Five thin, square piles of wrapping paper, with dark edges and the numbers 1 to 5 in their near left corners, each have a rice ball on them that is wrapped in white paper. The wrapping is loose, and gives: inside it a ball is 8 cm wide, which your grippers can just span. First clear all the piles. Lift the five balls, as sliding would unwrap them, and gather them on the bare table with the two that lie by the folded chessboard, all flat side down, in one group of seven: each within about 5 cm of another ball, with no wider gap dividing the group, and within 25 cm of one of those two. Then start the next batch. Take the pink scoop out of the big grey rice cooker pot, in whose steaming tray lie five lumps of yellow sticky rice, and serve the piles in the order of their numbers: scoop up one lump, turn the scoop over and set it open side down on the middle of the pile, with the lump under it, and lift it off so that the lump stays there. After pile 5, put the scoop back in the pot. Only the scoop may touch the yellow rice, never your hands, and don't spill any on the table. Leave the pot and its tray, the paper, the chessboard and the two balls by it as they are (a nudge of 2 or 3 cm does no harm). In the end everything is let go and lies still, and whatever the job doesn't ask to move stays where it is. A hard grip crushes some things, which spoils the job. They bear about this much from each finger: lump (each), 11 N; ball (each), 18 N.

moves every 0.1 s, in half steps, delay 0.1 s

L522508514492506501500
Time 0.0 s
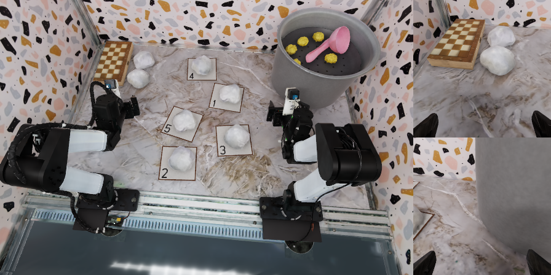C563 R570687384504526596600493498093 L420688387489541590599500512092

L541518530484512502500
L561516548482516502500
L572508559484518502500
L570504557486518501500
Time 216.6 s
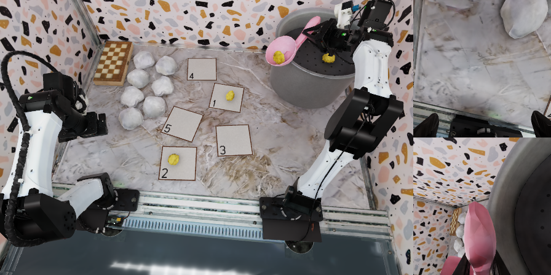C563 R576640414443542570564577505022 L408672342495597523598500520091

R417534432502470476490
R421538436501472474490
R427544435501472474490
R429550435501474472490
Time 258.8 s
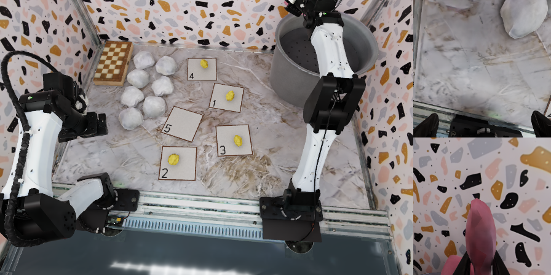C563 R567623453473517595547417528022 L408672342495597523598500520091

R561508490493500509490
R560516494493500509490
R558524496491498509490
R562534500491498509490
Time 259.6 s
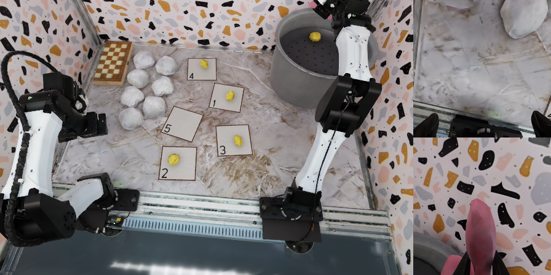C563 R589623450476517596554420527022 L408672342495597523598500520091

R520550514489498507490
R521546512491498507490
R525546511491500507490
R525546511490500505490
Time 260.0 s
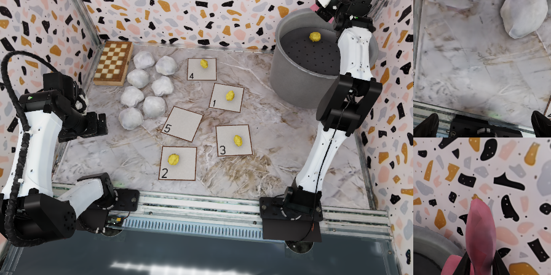C563 R592626451476518595555421529022 L408672342495597523598500520091

R521546512490500505490
R519546512490498505490
R519546512490500505490
R515542511490500505490
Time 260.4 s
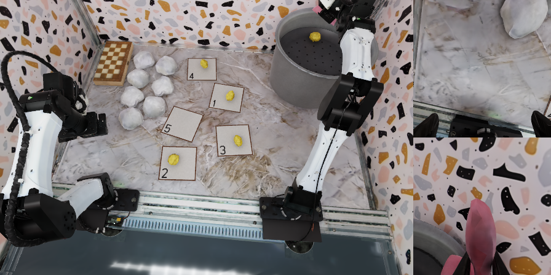C563 R595628451477519595556422529022 L408672342495597523598500520091

R511540511490498505490
R507536509492498505490
R505538510492498505490
R507540509490498505490
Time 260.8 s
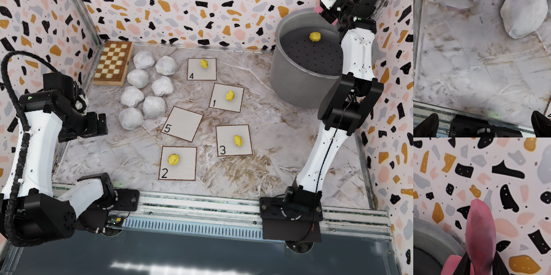C563 R596628452477518596556422528022 L408672342495597523598500520091

R505540510490498505490
R505536508492498505490
R502526504492500503490
R500510500
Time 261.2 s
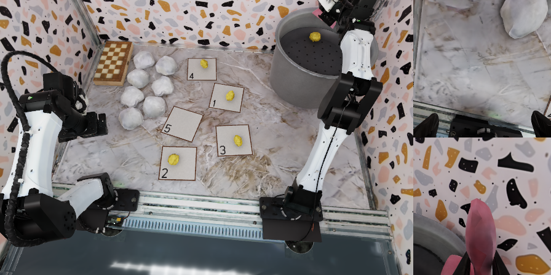C563 R597632453476521595557424531022 L408672342495597523598500520091

hold
hold
hold
hold
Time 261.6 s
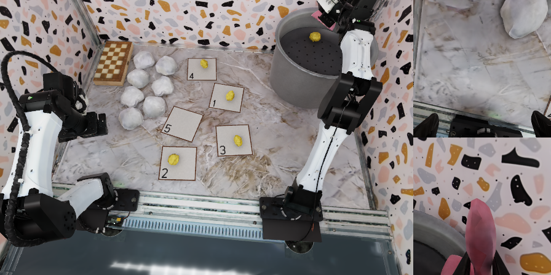C563 R597633453476522595557425532022 L408672342495597523598500520091

hold
hold
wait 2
R500506502508500497490
R500512504516498496490
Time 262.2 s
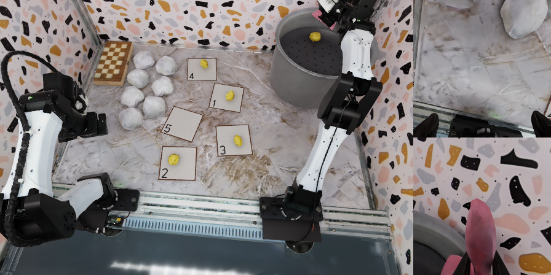C563 R597633453476522595557424532022 L408672342495597523598500520091

R502538502512498497490
R500546496506498499490
R499526492506500499490
R501512490506500499490
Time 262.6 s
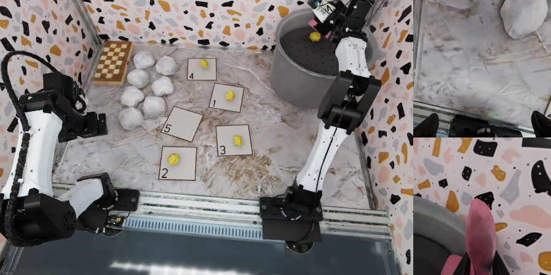C563 R597643454475522594557425533022 L408672342495597523598500520091

R494500484508502499490
R486498481508502499490
R475500468
R468496461
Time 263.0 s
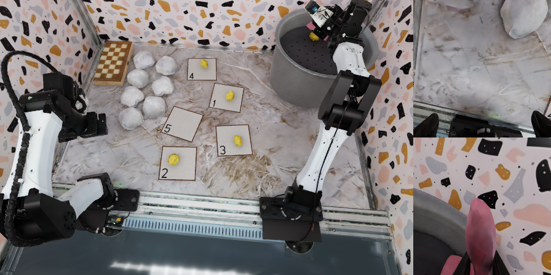C563 R596645452475519595556423530022 L408672342495597523598500520091

R458498448500500504490
R448494445499500506490
R443492439493498513490
R443494435490498517490
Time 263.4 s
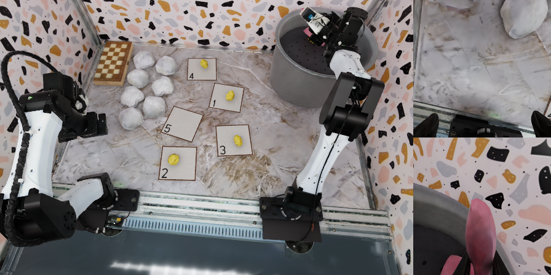C563 R592647446475518595556423530022 L408672342495597523598500520091

R445492433486498522490
R444494429484498524490
R444492429483498528490
R444492427483496530490
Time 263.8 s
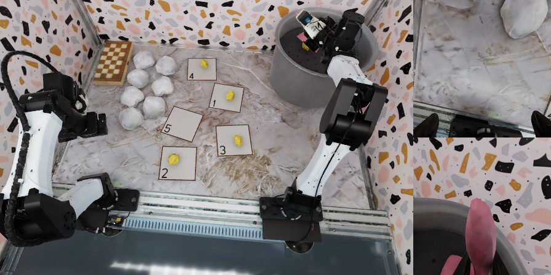C563 R585645437473520594562429533022 L408672342495597523598500520091

R449490433485496526490
R453490436488496521490
R471496457486500524490
R487500475485506526490
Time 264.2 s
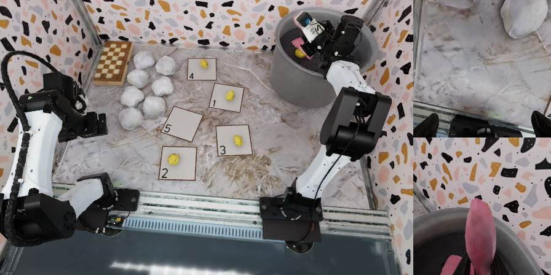C563 R580643429471522593569437537022 L408672342495597523598500520091

R509502493481514532490
R524502502478520536490
R537502508474526539490
R546502517476528539490
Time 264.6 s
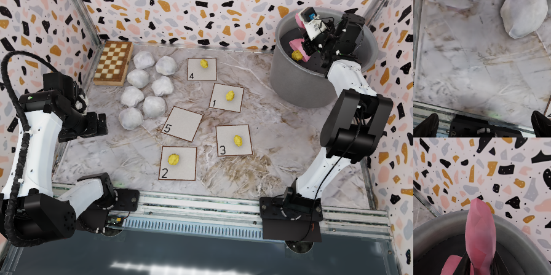C563 R580642429472524593578449537022 L408672342495597523598500520091

R556502520478530538490
R562502518482532538490
R564500512484532540490
R563500508486532540490
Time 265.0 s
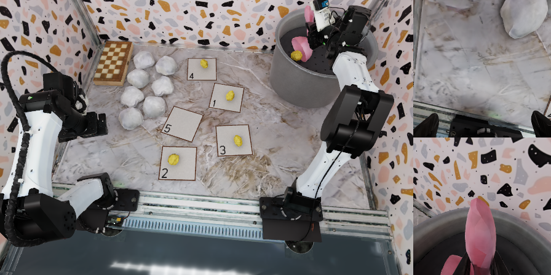C563 R587641432479528594590467530022 L408672342495597523598500520091

R565500503488532539490
R564504501490532537490
R548506497493524527490
R542506498495522525490
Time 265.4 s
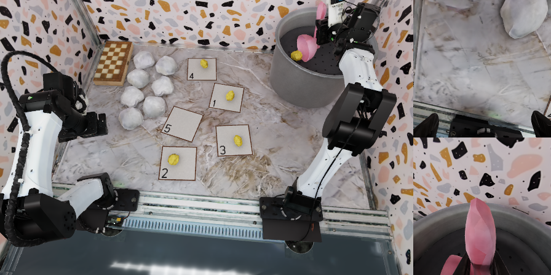C563 R596641434487530594597485518022 L408672342495597523598500520091

R538506496494518521490
R536502496496518519490
R536502496498516516490
R526500497499514512490
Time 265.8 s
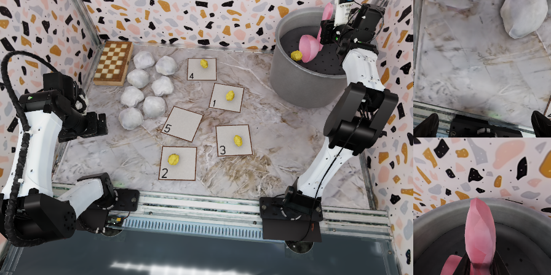C563 R601642433490532594599496511022 L408672342495597523598500520091

R524498500499512508490
R524496500499510506490
R528494499500510504490
R532494497500510504490
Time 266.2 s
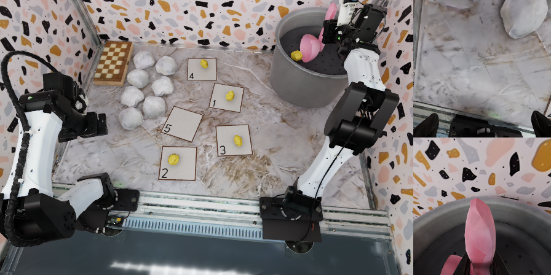C563 R603642433492533594600501508022 L408672342495597523598500520091

R526498497500510504490
R518498498500508502490
R512498499
R510496499
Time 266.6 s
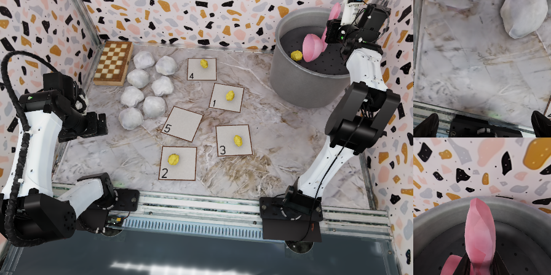C563 R605642433494533594600503505022 L408672342495597523598500520091

R510496499
R510496499
R508496499
R508496499
R506496499
